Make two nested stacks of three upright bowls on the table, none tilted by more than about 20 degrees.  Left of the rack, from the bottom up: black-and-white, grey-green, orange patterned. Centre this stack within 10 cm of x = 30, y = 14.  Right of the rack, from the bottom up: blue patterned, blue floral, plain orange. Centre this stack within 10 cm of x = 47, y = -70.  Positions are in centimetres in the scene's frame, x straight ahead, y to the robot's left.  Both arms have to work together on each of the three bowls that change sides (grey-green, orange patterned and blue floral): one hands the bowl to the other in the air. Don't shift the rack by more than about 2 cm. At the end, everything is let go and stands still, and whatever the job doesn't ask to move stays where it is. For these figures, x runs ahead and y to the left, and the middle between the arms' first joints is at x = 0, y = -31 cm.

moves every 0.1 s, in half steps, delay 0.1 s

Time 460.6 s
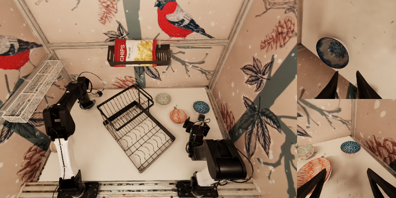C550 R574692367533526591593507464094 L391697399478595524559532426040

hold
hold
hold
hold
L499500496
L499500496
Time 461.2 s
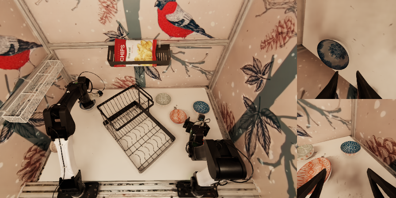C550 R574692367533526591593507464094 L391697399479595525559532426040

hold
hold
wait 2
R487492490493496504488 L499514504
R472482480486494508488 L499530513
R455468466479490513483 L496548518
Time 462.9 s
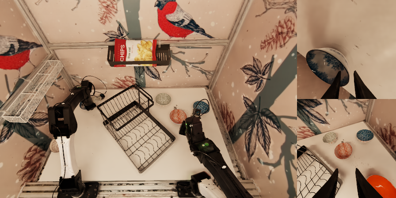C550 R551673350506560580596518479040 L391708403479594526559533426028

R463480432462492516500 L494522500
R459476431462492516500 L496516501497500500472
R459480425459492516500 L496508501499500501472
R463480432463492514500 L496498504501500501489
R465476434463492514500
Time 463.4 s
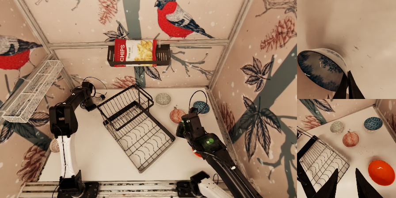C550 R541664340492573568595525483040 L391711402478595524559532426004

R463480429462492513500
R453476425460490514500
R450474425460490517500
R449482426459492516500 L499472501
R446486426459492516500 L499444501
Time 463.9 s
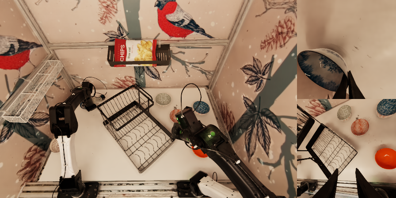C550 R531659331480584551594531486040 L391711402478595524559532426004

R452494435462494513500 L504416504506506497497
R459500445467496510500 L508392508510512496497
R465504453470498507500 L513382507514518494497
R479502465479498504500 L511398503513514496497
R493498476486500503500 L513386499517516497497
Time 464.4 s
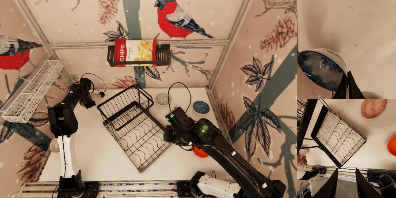C550 R520659323471589534592536485040 L392702403482595524555530422004

R504496482492502500500 L514366497521520499497
R506496486493502499500 L517344500525524497497
R507496487 L511358506527518499497
R506496489 L508380506525512497497
R507498490 L511386494521514499497
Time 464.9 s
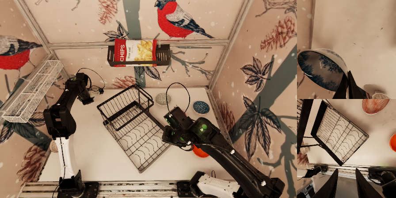C550 R520658322471590532592536483040 L394689403487594531547534418004

R504500493 L514376489521520499497
R501502496 L518354487527524499497
L516356490530520499497
L518350484531522500497
L521354479530522501497
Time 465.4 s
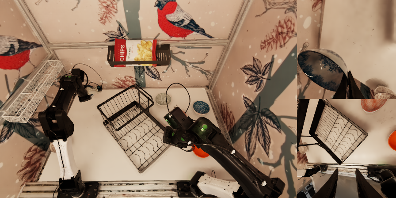C550 R521658321472591530592535483040 L396677401491593537538537415004

L525354472528526503497
L524372476527522501497
L530370470527524501497
L537368466527526504497
L542362460528528506497
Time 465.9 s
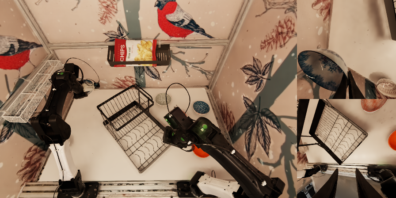C550 R521658321472591530592535483040 L398664396495590543527543414004

L537376466527522504497
L548378460527524504497
L555380456527526504497
L562380449525530506497
L552390456525524503497
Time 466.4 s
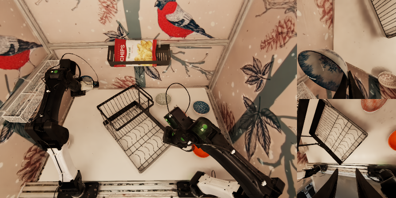C550 R521658321472591530592535483040 L405650389498587549512549414004

L555392453527524504497
L558396448525524506497
L555408453524522504497
L559410449523524506497
L558412448523522506497
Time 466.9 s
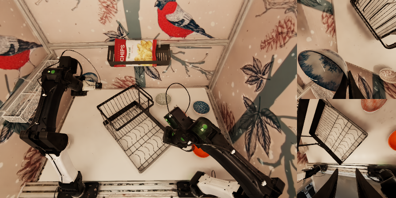C550 R521658321472591530592535483040 L414641382502585553499553415004

L565414441524524507497
L571412435525526506497
L571414432525526506497
L568424432523526506497
L566440434520526506497
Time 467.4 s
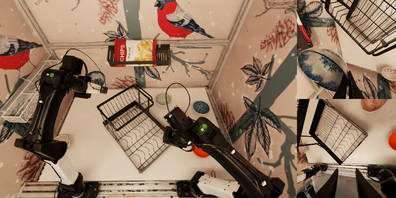C550 R521658321472591530592535483040 L428632372509581558482559421004

L566448436517524506497
L564452434518524504497
L564452434518524504497
L561454431518524501497
L561454434520524500497
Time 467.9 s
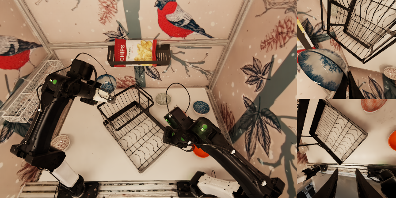C550 R521658321471591531592535483040 L443628360516580558464559428004

L558462434517524500497
L558466434517526500497
L557472432517526500497
L555476431516526499497
L554478432516526499497
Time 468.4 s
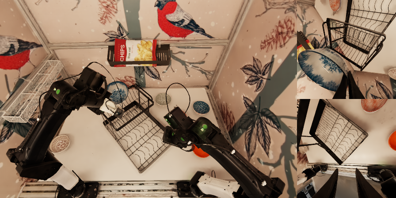C550 R521658321471591531592535483040 L456629346524580555448558438004

L554478435517526497497
L552488439516526499497
L552494442514526497497
L549502448514524497497
L551508452514524497497
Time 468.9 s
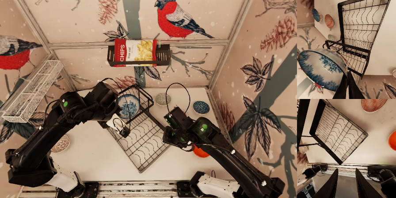C550 R521658321471591531592535483040 L467634332528583548431553450004

L547518459514522500497
L545524466513522501497
L540534477511520503497
L535540484508518503497
L534546494507516504497
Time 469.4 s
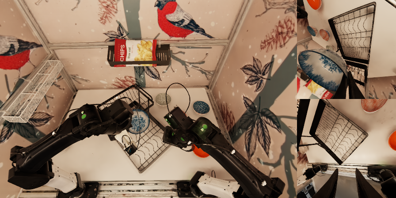C550 R521658321471591531592535483040 L474647324526587542419543461004

L535550499507514504497
L538556504506516503497
L541564507504516504497
L535540507504512499497
L542530506503514494497
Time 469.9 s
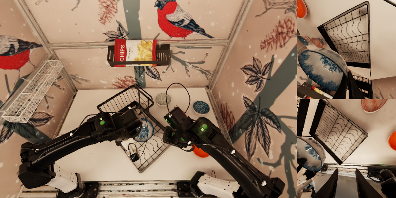C550 R521658321471591531592535483040 L478662324520590538411533468004

L545522500503516492497
L544524499503516492497
L537520497501514493497
L538512493501514490497
L538502490503512489497
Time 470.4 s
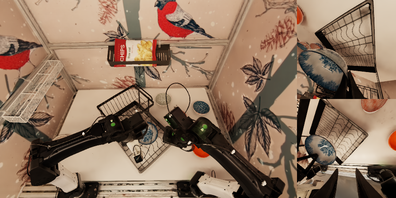C550 R521658321471591531592535483040 L483668325521591536409532474004

L537500489501512487497
L535502487501512490497
L531502489501510490497
L531502489501510490497
L530500487501510490497
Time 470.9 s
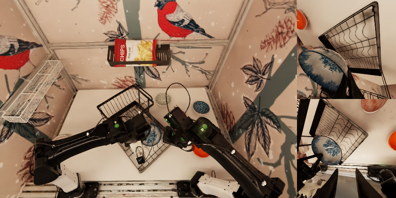C550 R521658321471591531592535483040 L487670324525591535408533478004

L528498489501510490497
L524496490501508490497
L518494490501506490497
L514494492500504492497
L514492492500504492497
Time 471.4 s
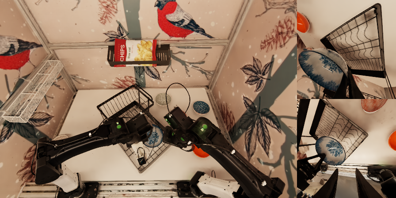C550 R521658321471591531592535483040 L488671324526590534408534481004

L513492493501504493497
L513490493503502492497
L510490493501502493497
L506490494501502493497
L503490497
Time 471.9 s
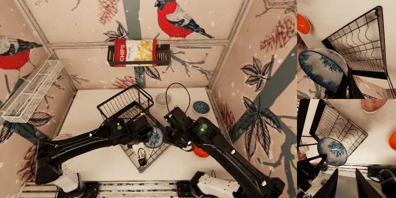C550 R521658321471591531592535483040 L490672323528590533408535482004

L500490500
L499486499
L499486499
L499490499
hold
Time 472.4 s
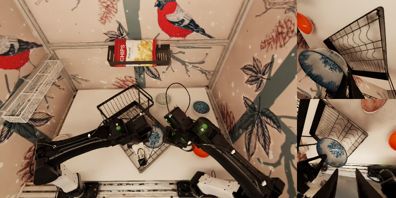C550 R521658321471591531592535483040 L490670323530589534409538483004

hold
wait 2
R494514506501500501500
R489530514503500503500
R483546520
R482556521503498503500
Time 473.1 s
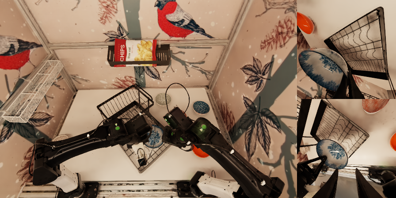C550 R519661322471590531592535483040 L490670322531589534409538483004

R480550520
R480544520
R482534516
R486528514
R492522508500498500488
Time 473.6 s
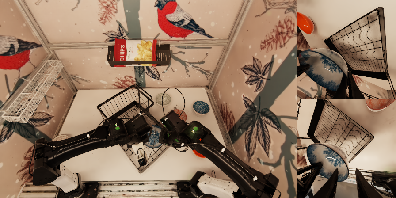C550 R516668326469589533591537484037 L490670322531589534409538483004

R496518504499498499488
R499516499499498499493
R501516499
R503516497
R504516496
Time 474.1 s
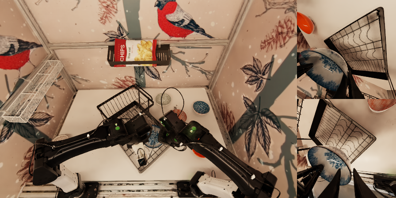C550 R515669326469589534591538484028 L490670322531589534409538483004

R503514494499498499472
R501506499499498499472
R500500500500498500489
R496496499
R496496499
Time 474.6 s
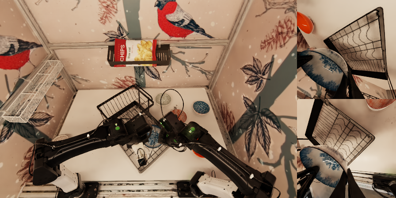C550 R516671326471590533592536483005 L490670322530589534409537482004

R496496499
R497496500
R497496500
R497496500 L501500501500500500521
R497496500 L501500501500500500521
L503500503500500500516
hold
L496506499
L493508499
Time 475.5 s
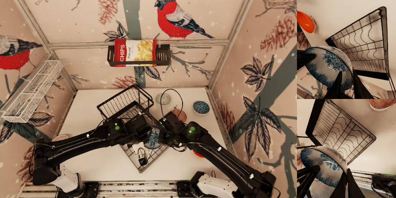C550 R516671326470590532592536486005 L491669323532588534410539482024

L487484490499500504515
L479460482499500504515
L470436473499500504509
L463426466
L462450473497498506500
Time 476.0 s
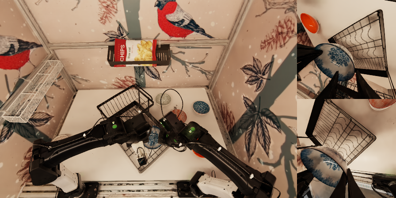C550 R516671326470590532592536485005 L491661321533588534410540484039

L465474482499496507500
R523498511500506500496 L469492489499496507500
R545500520500512500496 L476496493500496506500
R566504530497522500496 L482494496
R572510530497524500496 L483492497
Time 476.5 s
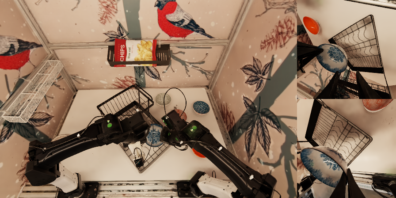C550 R522671330472590535590537476005 L488659318531589532409537484039

R571516528493528501496 L486492497
R568522528490530501496 L490492499
R565524531489534503496 L494496500
R562526534487536504496
R559524540489538506496
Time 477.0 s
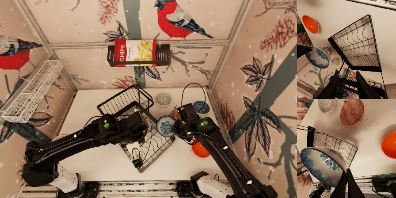C550 R538671338482590539579537451005 L486657318530589534409537483039

R558516547490540507496
R555506555493540510496
R551494565497540511496
R547490572501540513496
R545492574503540511496
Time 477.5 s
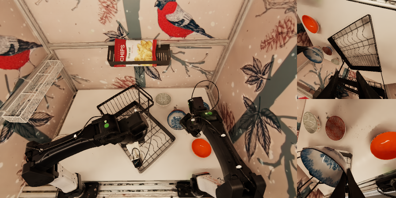C550 R551674346490593535560534428005 L486657318530589534409537483039

R545498574501540510496
R547502575501540510496
R548506576501540510496
R550510578500540508496
R551514576499542507496
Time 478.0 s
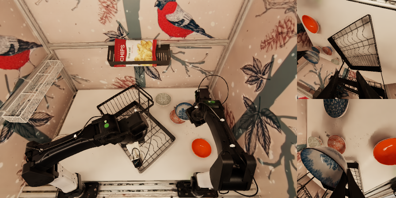C550 R561676359495594534537534413005 L486657318530589534409537483039

R554516574499544507496
R558518569499548504496
R561518566499550504496
R564518566497550503496
R565518565497552503496
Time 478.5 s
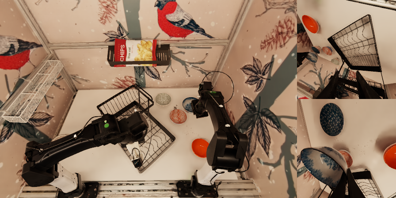C550 R571680372501595531509531405005 L486657318530589534409537483039

R568520562497554503496
R564522552496552504496
R547518533497538503496
R540518523494534503496
R534518517494530503496
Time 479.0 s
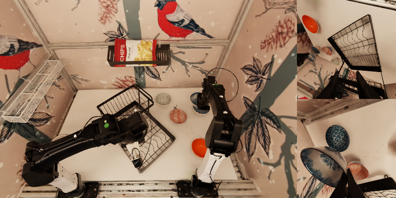C550 R581684384507595530480531407005 L486657318530589534409537483039

R535518521496528501496
R531520511494524500496
R525524503493518501496
R521522501494514500496
R520522500494510500496
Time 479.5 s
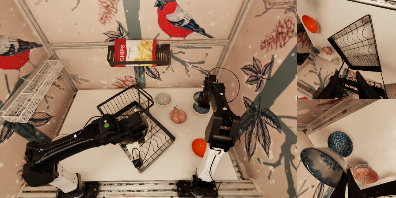C550 R584686387509595529469530410005 L486657318530589534409537483039

R518522501496510499496
R517522503496508499496
R517522506497508497496
R517518506497506497496
R517512506500506497496
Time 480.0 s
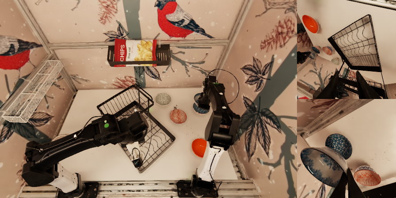C550 R585689387509596526464528411005 L486657318530589534409538483039

R516508504
R514504503
R511506500
R511506500
R510506499
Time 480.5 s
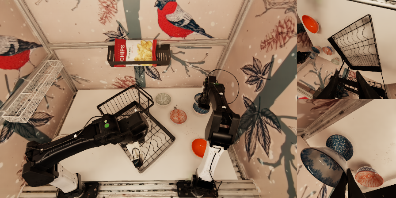C550 R586690388510596527463529412005 L486657318530589534409537483039

R507506499
R504506499
R501506499
hold
hold
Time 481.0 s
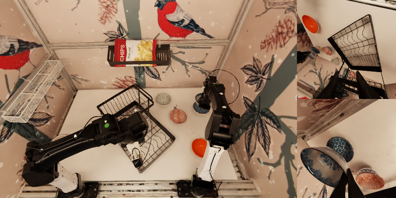C550 R587690388511596526463529412005 L486657318530589534409537483039

hold
R501520501
R503538506
R503558506
R503574503
R501570501
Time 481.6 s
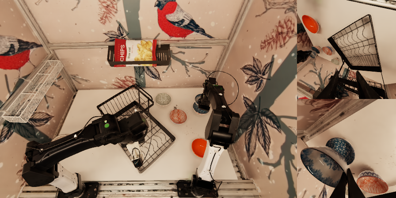C550 R588697389511596526462528412005 L486657318530589534409537483039

R501558504
R500540506
R500532506
R499520501
R497516500
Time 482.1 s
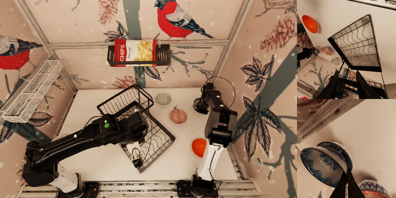C550 R588704389511596526462529412005 L486657318530589534409537483039

R497512497501498501520
R497512497500498503520
R496510496499498501515
R494510492
R494510492
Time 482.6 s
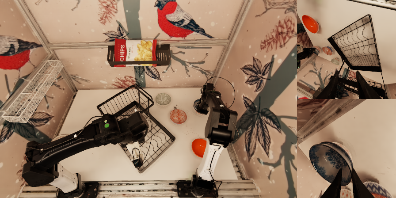C550 R589705390512595528462530412023 L486657318530589534409537483039

R496508493
R493478487
R489452480
R483424475499496501507
R477398469499496501507
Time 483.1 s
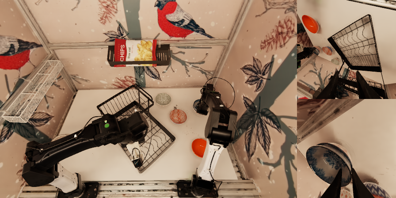C550 R588705388511596526462528412026 L486657318530589534409537483039

R455380480503490500507
R435382489506484500500
R412408494501478501505
R404434494497476500500
R405460499494476500505
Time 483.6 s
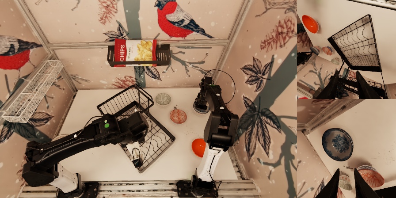C550 R578688390509595531470532410035 L486657318530589534409537483039

R409476503493476501500
R412492509493478501500
R415508514492478500500
R412522514490478499500
R412526514490478499500
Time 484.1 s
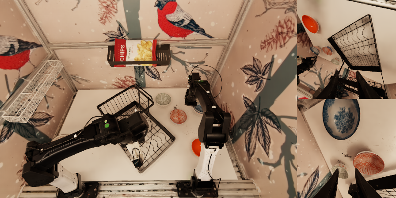C550 R561687394504595532484532407038 L486657318530589534409537483039

R412516514493478499500
R412508514496478499500
R414510513496478499500
R415518511494478497500
R442516504493484499500
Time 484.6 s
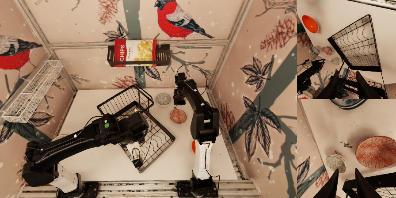C550 R544690399500595532498532405038 L486657318530589534409537483039

R452522503493486499500
R458522503493488499500
R455522506494488497500
R460518503496490499500
R462516499496490499500
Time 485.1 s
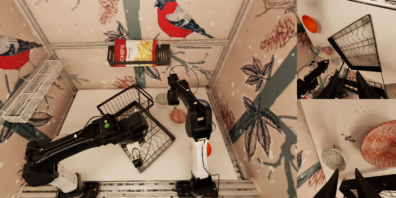C550 R536695401498595530505530405038 L486657318530589534409537483039

R470510501497490500500
R472508506499492499500
R470508507499492499500
R469506506500492500500
R470506504500492500500
